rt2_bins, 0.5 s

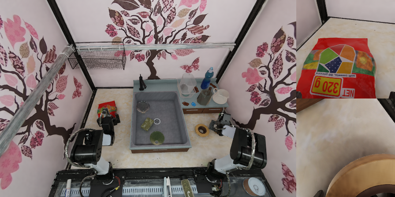R 311 -440 22, 50 -28 -82, -49 -87 0, 49. L 384 354 86, 90 29 -32, 29 -96 -4, 95. Camera -126 62 885, 64 -1 -77, -2 -100 -1

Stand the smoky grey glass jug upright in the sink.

0 129 154 219 130 139 115 122 128 128 128 128 128 128 1
